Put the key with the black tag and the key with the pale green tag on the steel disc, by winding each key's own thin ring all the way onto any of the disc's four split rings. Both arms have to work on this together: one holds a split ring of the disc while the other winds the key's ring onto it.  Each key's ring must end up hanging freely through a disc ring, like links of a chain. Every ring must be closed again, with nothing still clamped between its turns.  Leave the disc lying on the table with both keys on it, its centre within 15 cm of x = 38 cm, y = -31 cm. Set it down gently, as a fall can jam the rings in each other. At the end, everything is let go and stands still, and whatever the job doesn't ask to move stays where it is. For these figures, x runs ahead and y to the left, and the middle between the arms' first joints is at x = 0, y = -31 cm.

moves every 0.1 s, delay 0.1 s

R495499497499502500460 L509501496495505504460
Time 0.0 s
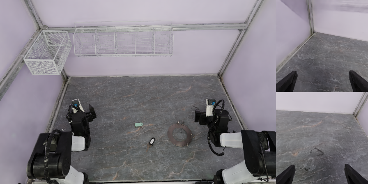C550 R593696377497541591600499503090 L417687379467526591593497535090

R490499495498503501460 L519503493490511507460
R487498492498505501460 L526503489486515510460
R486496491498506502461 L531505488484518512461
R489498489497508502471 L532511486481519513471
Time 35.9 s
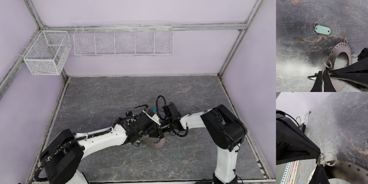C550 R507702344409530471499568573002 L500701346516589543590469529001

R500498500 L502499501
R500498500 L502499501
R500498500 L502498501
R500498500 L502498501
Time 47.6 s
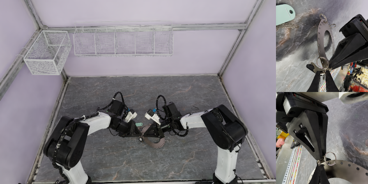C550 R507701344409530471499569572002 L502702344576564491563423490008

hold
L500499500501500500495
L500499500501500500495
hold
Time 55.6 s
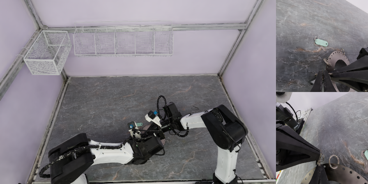C550 R507701344409530471488547588002 L500700345500563578590467527002

L499499500500500500505
hold
hold
hold
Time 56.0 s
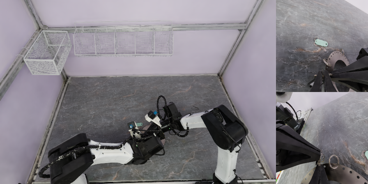C550 R507701344409530471487547588002 L500699345500563578590466527003

hold
hold
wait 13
L500501499500500501505
L500501499500500501505
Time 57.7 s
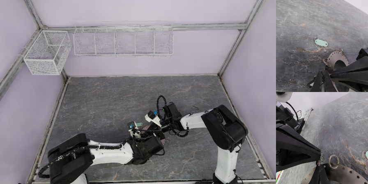C550 R507701344409530471487547587002 L500699345501563578590466527004

hold
hold
hold
hold
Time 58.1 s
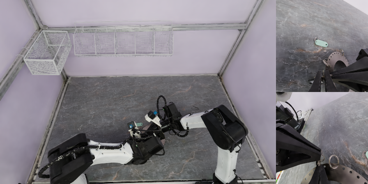C550 R507701344409530471487547587002 L499699345500562578590467527005

hold
hold
hold
hold
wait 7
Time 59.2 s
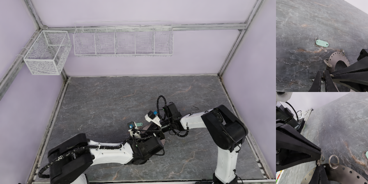C550 R507701344409530471487547587002 L499699345499563578591467527005

hold
hold
hold
hold
hold
hold
hold
hold
L501499501
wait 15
L500500500500500500505
L500500500500500499505
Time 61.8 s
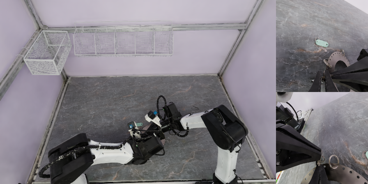C550 R507701344409530471487547587002 L500699345500562578590467527009

hold
hold
hold
hold
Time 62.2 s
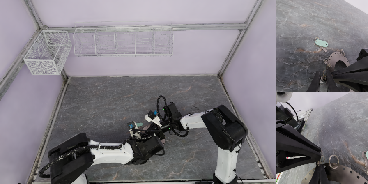C550 R507701344409530471487547587002 L500699345500562578590466527010

L499498497
L499496494
L498493493
L497491491
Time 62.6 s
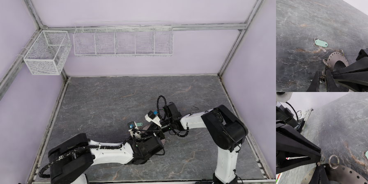C550 R507701344409530471487547588002 L500699345500562578590466527010

L497488491
L497487491
L496490494
L496493496
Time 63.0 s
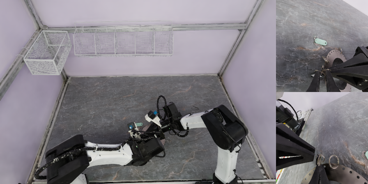C550 R507701344409530471487547588002 L500697343501563578590465527010

L495495497
L496495498
L497495498
L497495499
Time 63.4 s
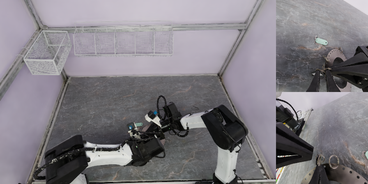C550 R507701344409530471487547588002 L500697342501563577590466527010

L498495499
L498496500
L499497500
hold
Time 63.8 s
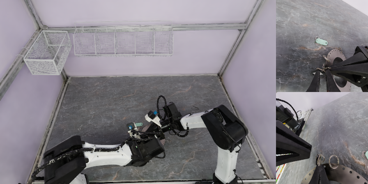C550 R507701344409530471487547588002 L499696342500563578590466527010

hold
hold
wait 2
R500500500506498502499 L500499501493503499500
R500500500512496504499 L500498501486506497500
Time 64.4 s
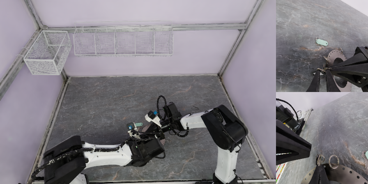C550 R507701344409530471487546588002 L499695342500563578590467527010

R500500500517494505499 L501498500479509496500
R500500500520493506499 L501501498474511496500
R500500500522492507499 L503506494472514497500
R500500500523492507499 L503509490470516498500
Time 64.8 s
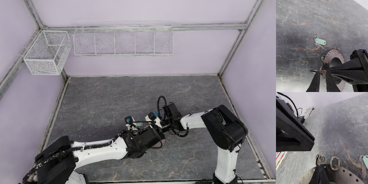C550 R507700344409530471480531593002 L499692344508575566589465529010

R500500500523492507499 L503509488470516497500
R500499500523492507499 L504507487470516496500
R500499500523492507499 L504507487470517496500
R500499500524491507499 L504508486469517496500
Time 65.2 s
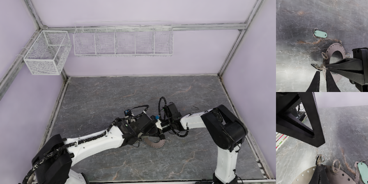C550 R507700344410531470472510595002 L499691345517587545590467529010

R500499500524491507499 L504512487468517496500
R500499500523492507499 L504515486468517496500
R500499500522492507499 L503515486468517495500
R500498500522492507499 L504513486468516494500
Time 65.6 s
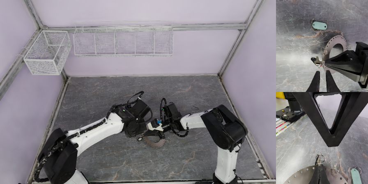C550 R507700344410531470464485592002 L499692345525596516592472526010

R500498500523492507499 L504511487468516494500
R500498500523492507499 L504509487469515493500
R500498500523492507499 L503508486469515493500
R500498500523492507499 L501508485468514492500
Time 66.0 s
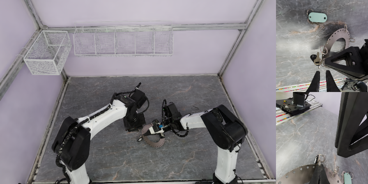C550 R506700344410532470460467585002 L500693347529596494594473523010

R500498500517494505499 L502509483473512493500
R500498500511496503499 L502511481478509494500
R500498500506497502499 L503510480483506495500
R500498500503498501499 L503507485488504496500
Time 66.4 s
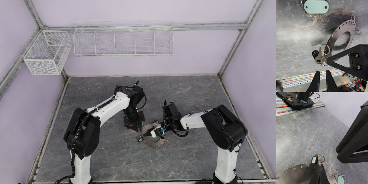C550 R506699344410532470457454578002 L500696345530592475595475520010

L504505489491502496500
L504505491492502497500
L503505492492501497500
L503505493493501497500
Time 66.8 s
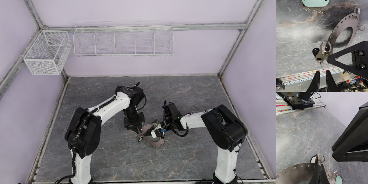C550 R506699344410532470457452576002 L500696344530592473595474519010

L503506493493500497500
L503505493494500497500
L501503495495500498500
L500502496497500499500
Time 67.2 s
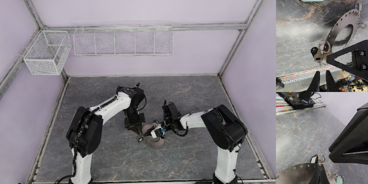C550 R506699344411532469456453577002 L502697342533589469594472519010

L499502498
L498501499
L498501500
L498502500
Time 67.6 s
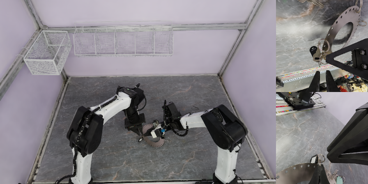C550 R506699344411532469456453577002 L502697342533589468594472520010

L498502499
L499502499
hold
hold
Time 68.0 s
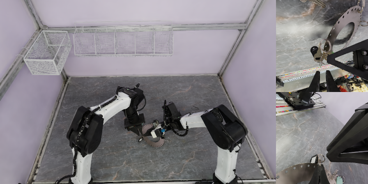C550 R506699344411532469456453577002 L501697342533589467594472520010

hold
L499502500499501500500
L499504500498501500500
L499506499497501500500
L500506499496501499500
L501504498497500499500
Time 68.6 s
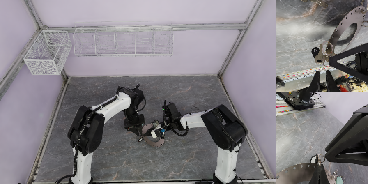C550 R506699344411532469456453577002 L501699342532588465594474520010

L502503498
L503503497
L504504497
L504503499
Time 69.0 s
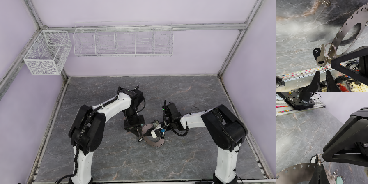C550 R506699344411532469456453577002 L500700341532587463594474520010

L505501501
L504501502
L504500501
L504500501
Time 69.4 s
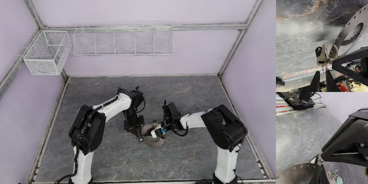C550 R506699344411532469456453577002 L501701341532587464594474520010

L504500501
L502500501
hold
hold
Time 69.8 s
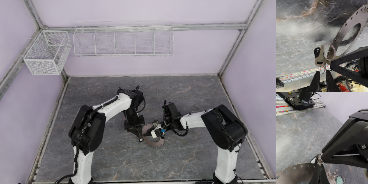C550 R506699344411532469456453577002 L501701341533587464594473520010

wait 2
L500501500501503501500
L500502500502506502500
L501502500503509502500
L501501501504512503500
L500499502505513503500
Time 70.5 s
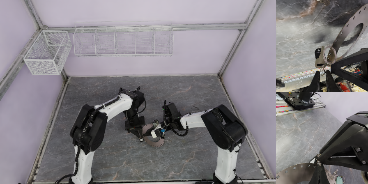C550 R506699344411532469456453577002 L502702341531587463595474517010

L499499502505513503500
L499499502505510502500
L499499502504508502500
L499499501503506502500
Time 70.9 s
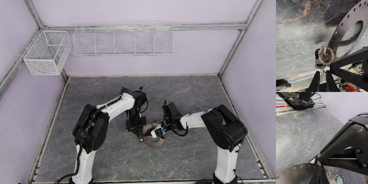C550 R506699344411532469456453577002 L502702341527589463596475509010

L499499501503505502500
L499499501502504502500
L499499501502504502500
L499499501502503501500
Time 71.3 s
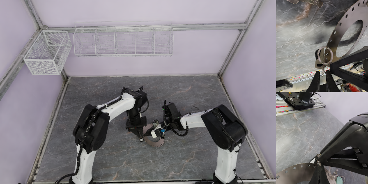C550 R506699344411532469456453577002 L502702341525589463597476506010

hold
hold
hold
L500499501500500500495
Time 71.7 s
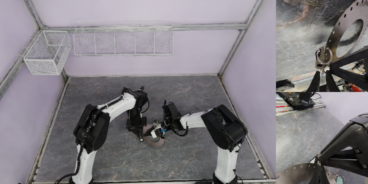C550 R506699344411532469456453577002 L502702341524590463597476504010

L500499502500500500495
L498499501500499500495
L497500501
L497500501
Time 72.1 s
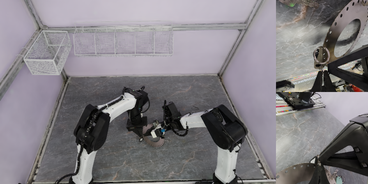C550 R506699344410532469456453577002 L503702341525590464597475503002

L497500501
L498500500499499501508
hold
L499500500499499501490
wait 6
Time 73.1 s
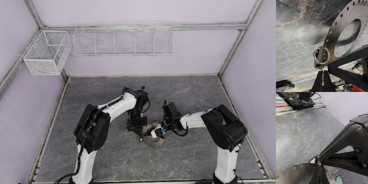C550 R506699344410532469456453577002 L503702341524590463597475504002

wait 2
R500501500497502499499 L499500500506495499499
R500501500493503498499 L499499499511491497499
R500500500491504497499 L498499499517487496499
R500499500490504497499 L499498501520485497499
R501499502489505497499 L500498505522483498499
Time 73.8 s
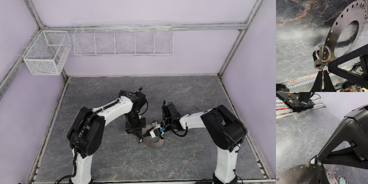C550 R506699343411532468457460581002 L502701340531592475595471512002

R502500502489505497499 L500498507523482500499
R502500502488505496499 L500498507524481500499
R502500502488505496499 L499498508523481501499
R502500502488505496499 L499497508523480501499
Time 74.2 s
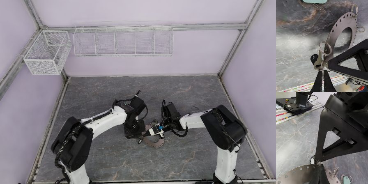C550 R506699343411532468459470586002 L502701340534594498592467521002

R502500502488505496499 L498497509523480501499
R501500503492504497499 L498497509518484501499
R501500503495503498499 L498497509512489501499
R501500503498502499499 L497497509508493500499
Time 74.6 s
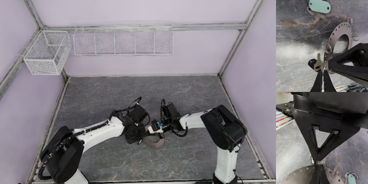C550 R506700343411531468461480590002 L502701340531594515590466528002

R501500503 L498497507507496500499
R501500503 L497497507506498500499
R501500503 L497497506507498500499
R501499502 L497497506506499500499
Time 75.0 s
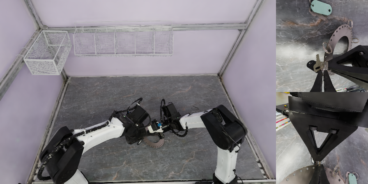C550 R506700343411532468461481590002 L502701341531593518589465530002

R501499502 L498497504504499500499
R501500502 L500498502
hold
hold
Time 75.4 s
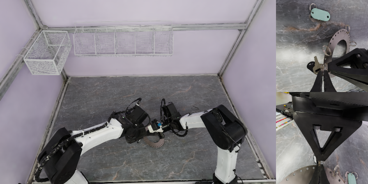C550 R506699344410532469462480590002 L501700342530593522588464530002

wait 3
R501500500493503498499 L500499499503498501499
R501500500486505495499 L500499499506496501499
R501500499480507494499 L499499500510495502499
R501501499477508493499 L500501501511494503499
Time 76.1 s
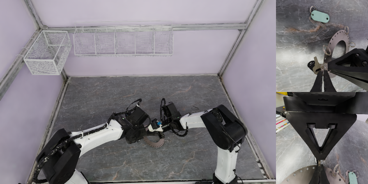C550 R506700344410531469464489593002 L501700342529591528588463530002

R501501499475509492499 L499501502511494504499
R501501499475509492499 L499501503511494504499
R501501499475509491499 L498501503512494503499
R501501499475509491499 L498501504512494503499
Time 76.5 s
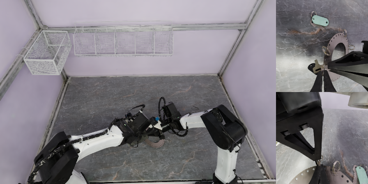C550 R506700344410530469473517595002 L501700342524588541588463529002

R501501499475509491499 L498501504512494503499
R500501499474509491499 L498500505512494504499
R500500500481507493499 L498500504509495503499
R500500500488504496499 L498500503506497501499
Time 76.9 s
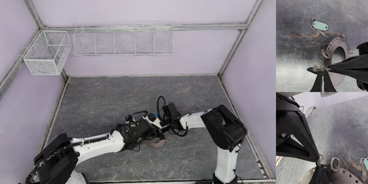C550 R507700343410530469481537591002 L501700342519584550588463528002

R500500500494502497499 L497501503503498501499
R500500500497502498499 L497501502
L498501502
L498501501
